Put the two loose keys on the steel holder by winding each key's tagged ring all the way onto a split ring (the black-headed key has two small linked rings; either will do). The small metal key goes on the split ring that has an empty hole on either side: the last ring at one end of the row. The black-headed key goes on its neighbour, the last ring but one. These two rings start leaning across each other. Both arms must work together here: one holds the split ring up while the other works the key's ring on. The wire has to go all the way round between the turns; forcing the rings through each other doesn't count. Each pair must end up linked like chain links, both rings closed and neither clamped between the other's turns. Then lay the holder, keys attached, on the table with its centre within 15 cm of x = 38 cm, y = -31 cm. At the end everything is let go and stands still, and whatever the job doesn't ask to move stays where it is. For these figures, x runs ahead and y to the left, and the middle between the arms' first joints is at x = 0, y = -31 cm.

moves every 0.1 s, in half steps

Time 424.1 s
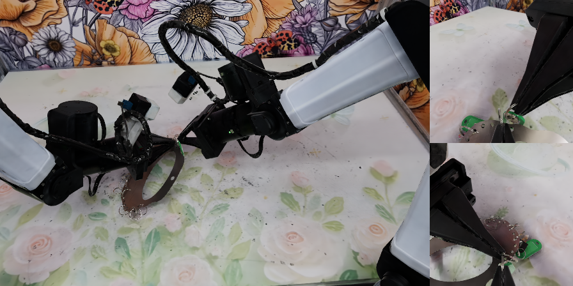C545 R480606365421555527538510592001 L478608364579532552556497417002

R502508498
R502508500
R502508500
R502506500
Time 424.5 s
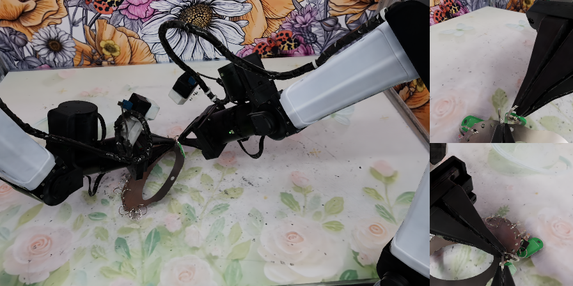C545 R480607364421556526538511592001 L478608364579532552556497417002

R500506500
R500504502
hold
hold
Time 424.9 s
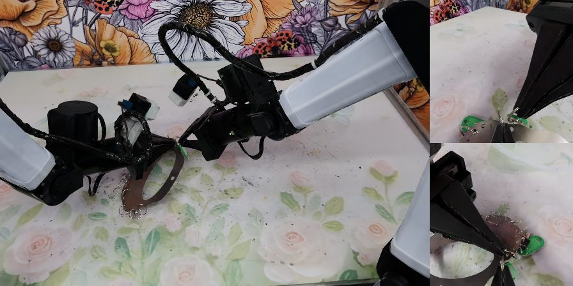C545 R480608364422557525538512592001 L478608364579532552556497417002

R498498502
R498496502
R498496502
R498496502
R498496502
R500496506
R500496508
R499498510
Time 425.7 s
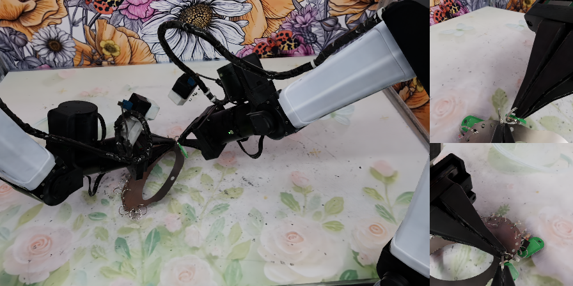C545 R480607364421556525538512592001 L478608364579532552556497417002

R501500510
R504502508
R504500506
R504500506
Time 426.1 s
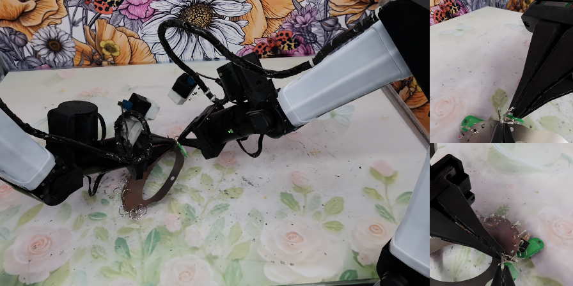C545 R480607365421557525538513592001 L478608364579532552556497417002

R504498506
R502498506
R502498504
hold
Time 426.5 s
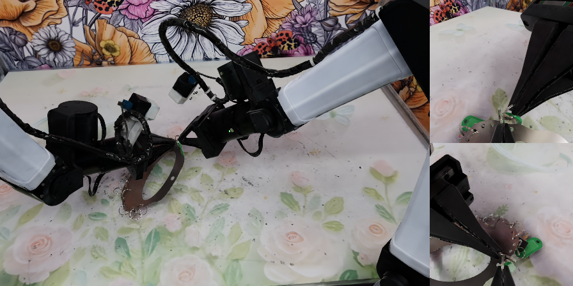C545 R480607365421557525538513592001 L478608364579532552556497417002

hold
hold
R500500504
R500500506
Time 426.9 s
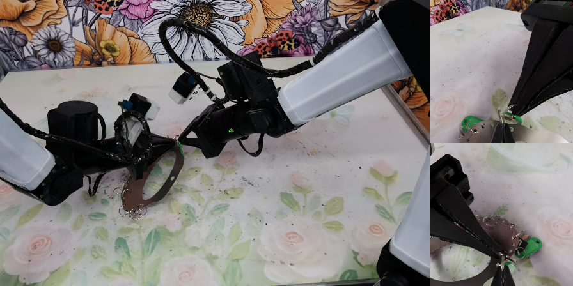C545 R480607365421557525538512592001 L478608364579532552556497417002

R500500506
R500500506
R500498504
R500498504
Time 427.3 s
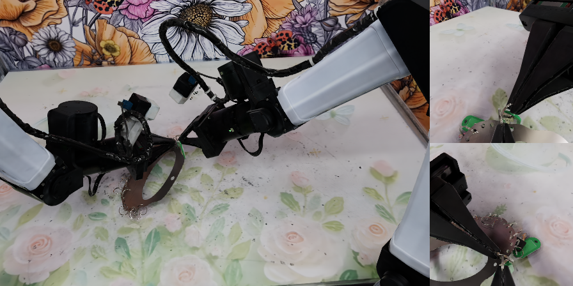C545 R480608366422557525538512592001 L478608364579532552556497417002

R498498504
R498498502
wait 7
R500496502
hold
R498498502
R498498504
R496498504
R496498504
R498498504
R498498504
R498498504
R498498504
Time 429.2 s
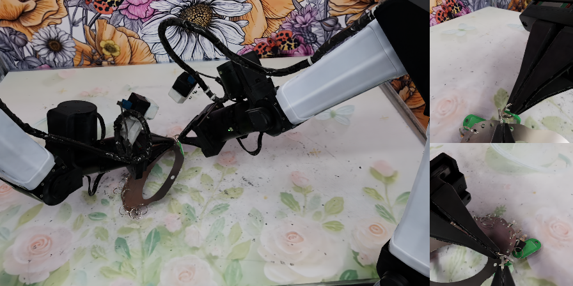C545 R480608366422557525538512592001 L478608365579532553556498417002

R498498504 L502500496
L502500496
L502500496
L502500496
L504500496
L504500496
L504500496
L502500496
L502500496
L502500496
L502500496
L502500496
R500498504 L502500496
R500498504 L502500496
R502498506 L502500496
R502498506 L504500496
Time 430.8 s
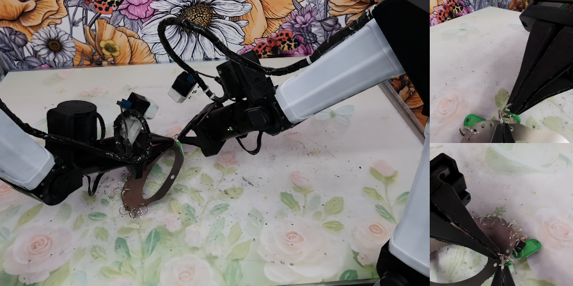C545 R479608367421557525538512592001 L478608365578532553557498418002

R502498506 L502500496
R504498506 L502500496
R502498506 L502500496
R502498506 L502500496
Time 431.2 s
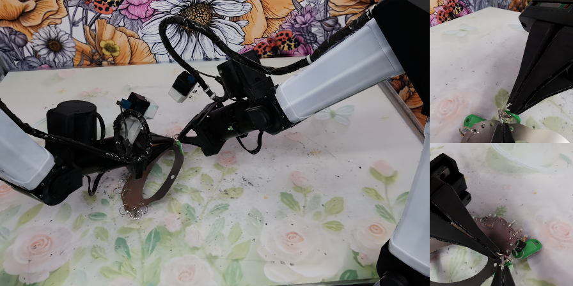C545 R480608367421557524537513592001 L478608365578532553557498418002

R502498506 L502500496
R502498506 L502500496
R502498504 L502500496
R502498504 L502500496
R500498504 L502500496
R500498504 L502500496
R502498504 L502500496
R502498504
R500498504
R500498504
R500498504
R502498506
R502498508
R502498508
R504498508
R503498510
R503498510
R503498510
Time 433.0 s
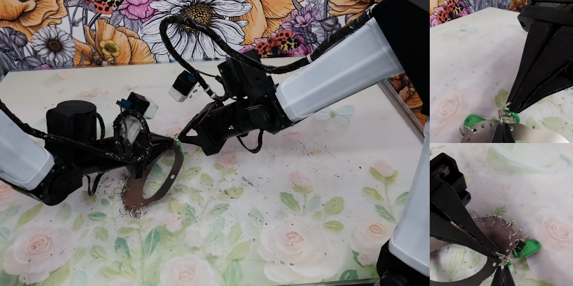C545 R480608367421557523536513592001 L478608365578532553557498418002

R504500508
R504500508
R503500510 L502502498
R503500510 L502502498
R504500508
R504498508
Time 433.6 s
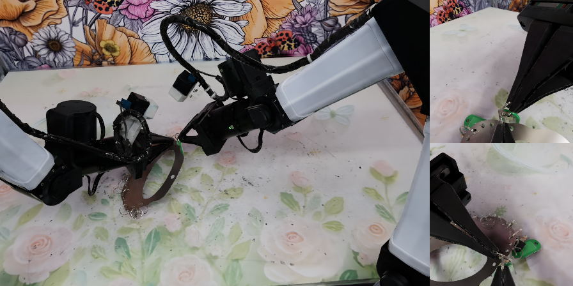C545 R480608367421557523536513592001 L478608365578532553557498418002

R504500508 L502502498
R504500508
R504500508
R502500508
R504500508
R501500510
R501500512
R501500512
R503498514 L502502496
R503498514 L504500496
R505498514 L504502496
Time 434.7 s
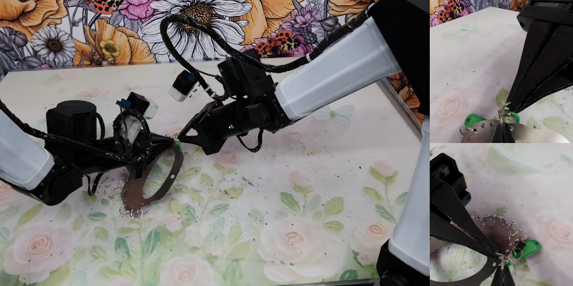C545 R480608367421557522536513592001 L478608365578532554557498418002

R505498514 L504502496
R505498514 L504500496
R505498514504504498500 L504500496
R505498514504506498500 L504500496
R505498514504506498500 L504500496
R505498514504506498500 L504502496
R505498514504506498500 L504502496
R505498514504506498500 L504502496
R505498514504506498500 L504500496
R505498514504506498500 L504500496
R505498514504506498500 L504500496
R505498514504506498500 L504502496
R505498514504506498500 L504502496
R505498514504506498500 L504500496
R507498516504506498500 L504500496
R507498516504506498500 L504502496
R507498518504506498500 L504500496
R509500519502506498500 L504502496
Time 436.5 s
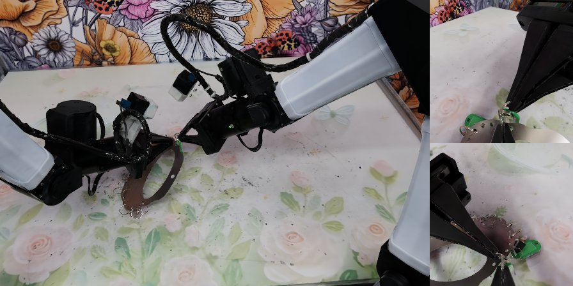C545 R480608367421557522535514593001 L477608365578532554557498418002

R509500519502506498500 L504500496
R509500519504506498500 L504502496
R509500519504506498500 L504502496
R509500519504506498500 L504502496
R509500519504508498500 L504502496
R509500519504508498500 L504502496
R509500519504508498500 L504502496
R509500519504508498500 L504500496
R509498519504508498500 L504500496
R509500519504508498500 L504500496
R509500519504508498500 L504502496
R509500519504508498500 L504502496
R509500519504508498500 L504502496
R509500519504508498500 L504500496
R511500519504508498500 L504500496
R511498519504508498500 L504502496
R513498519504508498500 L504502496
R513498519504508498500 L504500496
R515498517504508498500 L504502496
R515498517504508498500 L504502496
R515498517502508498500 L504502496
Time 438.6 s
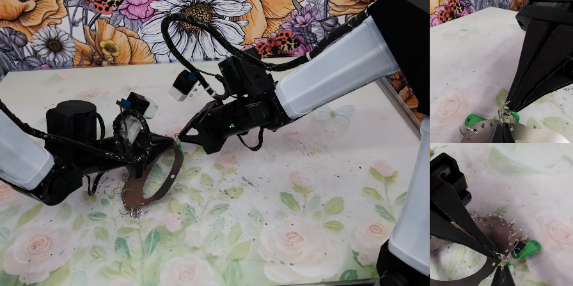C545 R480608367420556521534514593001 L478608365578532554557498418002

R515498517502508498500 L504502496
R515498517502508498500 L504502496
R515500517502508498500 L504502496
R515500517502508498500 L504502496
R515500517502508498500 L504502496
R515500517502508498500 L502502496
R515500517504508498500 L502502496
R515500517502508498500 L502502496
R515500517502508498500 L502502496
R513500517502508498500 L502502496
R513500517504508498500 L502502496
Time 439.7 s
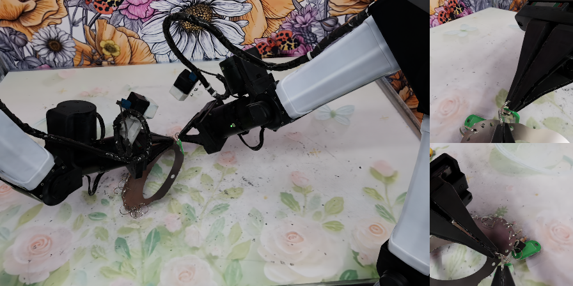C545 R480607367420556521534514593001 L478608365578532554557498418002

R513500517504510498500 L502502496
R515500515504510498500 L502502496
R515500515504508498500 L502502496
R517500513504510498500 L502502496
R517500513502510498500 L502502496
R519500511504508498500 L502502496
R519500511504508498500 L502502496
R519500511504510498500 L502502496
R519500511502510498500 L502502496
R519502511502510498500 L502502496
R519500511502510498500 L502502496
R519500511502510498500 L502502496
R519500511502510498500 L502502496
R519502511502510498500 L502502496
R519500511502510498500 L502502496
R519500511504510498500 L502502496
R519502511502510498500 L502502496
R519502511502510498500 L502502496
R519502511502510498500 L502502496
R519502511502510498500 L502502496
R522500509504510498500 L502502496
R522502507502510498500 L502502496
R522502507502510498500 L502502496
R522502505502510496500 L502502496
R524502503502510496500 L502502496
R524500501502510496500 L502502496
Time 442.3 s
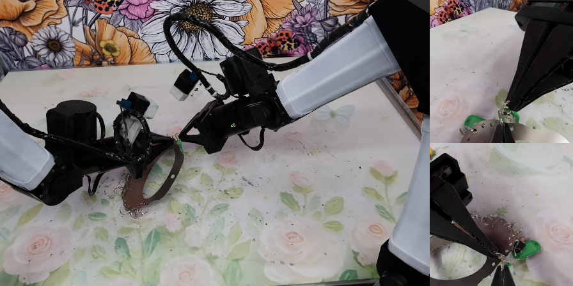C545 R480607367420556521533514593001 L478608365578532554557498418002

R524500503502510496500 L502502496
R522500503502510496500
R522502505502510496500
R522502505502510496500
R522502505502510496500
R522502505502510496500
R522502505502510496500
R522502505502510496500
R522502505502510496500
R522502505502510496500
R522502505502510496500
R522502505502510496500
R522502505502510496500
R522502503502510496500
R522502501502510496500
R522502501502510496500
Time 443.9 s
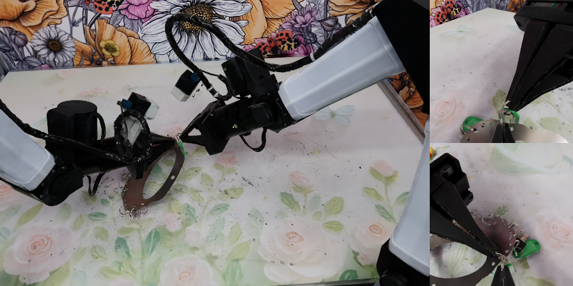C545 R481607366420556521534514593001 L479608364579531552556498417002

R520502503502508496500 L498504502
R518502503502508496500 L494504504
R516504503502508496500 L494504504
R516504503502508496500 L494504506
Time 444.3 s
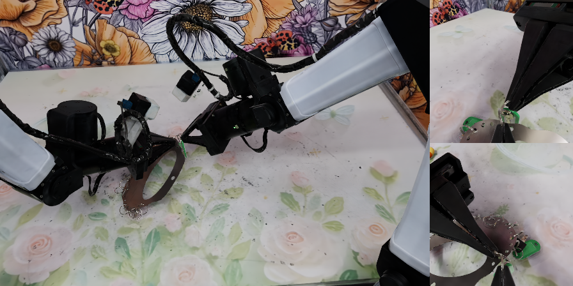C545 R481607366420556521534513593001 L479608364580531551555497416002

R516504505502508496500 L494506506
R516504505502508496500 L494506506
R516504505502508496500 L494504506
R516504505502508496500 L494506506
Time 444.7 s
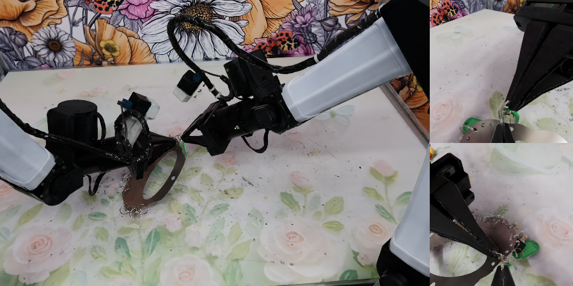C545 R481607366419555522534512593001 L479607364581531551554497416002

R514506505500508496500 L492506506
R512508505498506496500 L490508505498494504500
R510508507498506496500 L490508505498494504500
R510508507498506496500 L490508505498494504500
R510508507498506496500 L490510505498494504500
R510508507498506496500 L490510505498494504500
R510508507498506496500 L490510505498494504500
R510508505498506496500 L490508505498494504500
R510508505498506496500 L490508507498494504500
R510508507498506496500 L490510505498494504500
R510508505498506496500 L490510505498494504500
R510510505498506496500 L490510505498494504500
R510508505498506496500 L488510505498494504500
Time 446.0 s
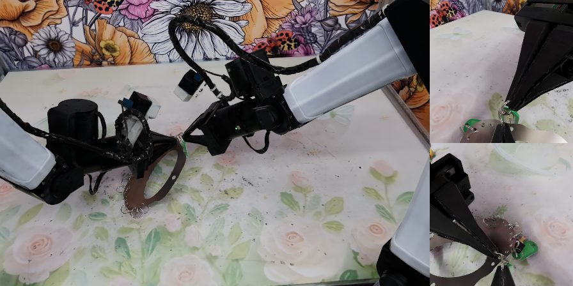C545 R482606366420555523535512593001 L480607364581530550554497416002

R508510504496510496500 L488510505498494504500
R508510504496514498500 L490510505498494504500
R506510504496518498500 L490510505498494504500
R506510506496520498500 L488510505498494504500
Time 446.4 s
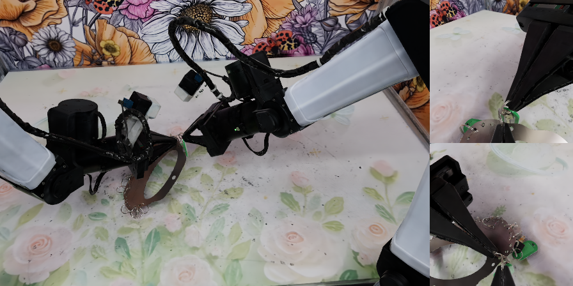C545 R482606366420554526538512592001 L480607364581531550554497416002

R506510506494520498500 L490510505498494502500
R504510506494520498500 L490510505498494502500
R504508508494520498500 L490508505498494502500
R504508508496522498500 L490508505498494502500
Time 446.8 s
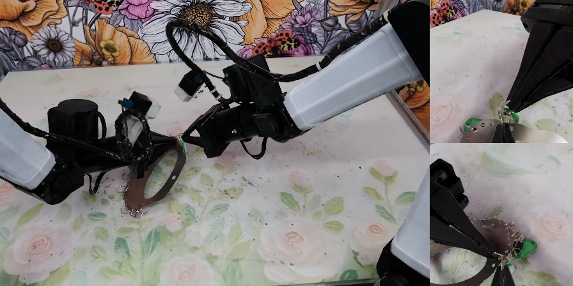C545 R482606366422555530544514589001 L479607364581531551554497416002

R504508508496522498500 L490508505498494502500
R504508508496522500500 L490508503
R504508508496522500500 L490508503
R504508508496522500500 L492508504
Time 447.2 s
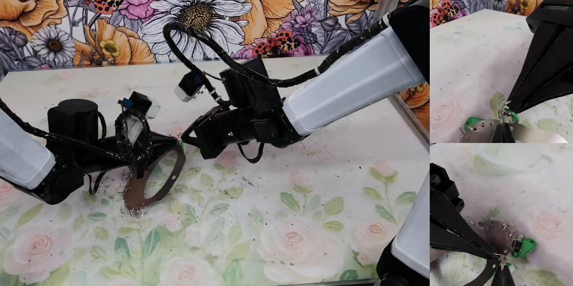C545 R481606366424554536551515585001 L479607364580531551554497416002

R504508508496522500500 L492508504
R504508508496522500500 L492508504
R504508508496518498500 L492508502
R504508508496514498500 L494506502
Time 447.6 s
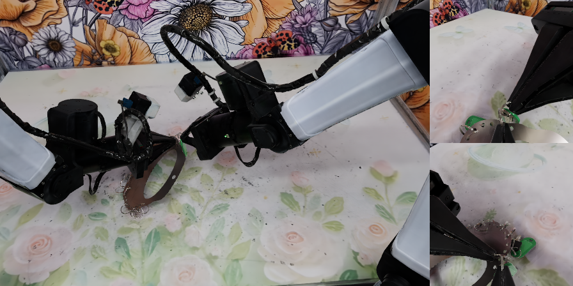C545 R481607366426554540556516581001 L479607364580531551555497416002

R506508506498510498500 L494506502
R506508506498508498500 L494506502
R506508506498508498500 L494506500
R506508506498508496500 L494506500
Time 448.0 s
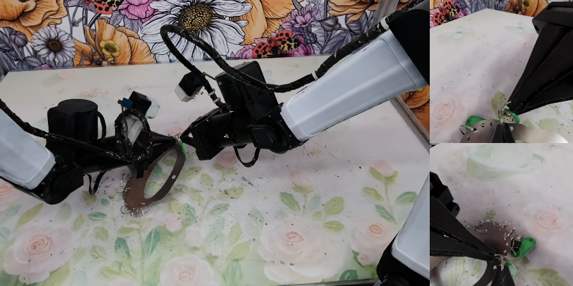C545 R481607366426554540557517581001 L479607364580531552555498416002

R506508506498506496500 L494506502
R506508506498506496500 L494506500
R506508506500506496500 L494506500
R506508506500506496500 L494506500
R506508506498506496500 L494506500
R506508506498506496500 L494506500
R506508506498506496500 L494506500
R506508506498510498500 L494506500
R506508506496514498500 L494506500
R506508506496518500500 L494506500
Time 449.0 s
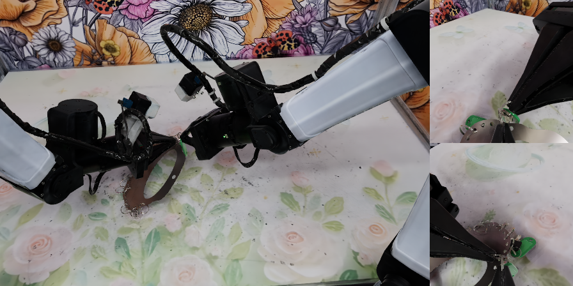C545 R481607366427554541558518579001 L479607364580531552555498417002

R506508506496520500500 L494506500
R506508508494520502500 L494506500
R506508508494520502500 L494506500
R506508508494522502500 L496506500
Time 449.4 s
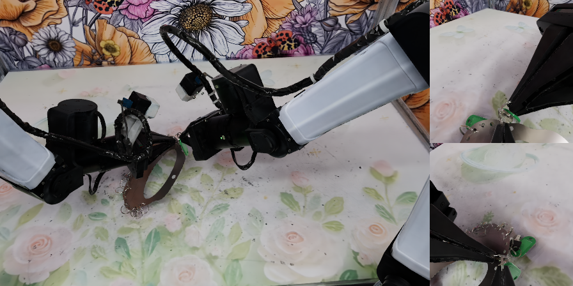C545 R481607367429554544562520576001 L479607364580531552555498417002

R508508508494522500500 L496506500
R508508508494522500500 L496506500
R508508508494522502500 L496506498
R510510509494522502500 L496506498
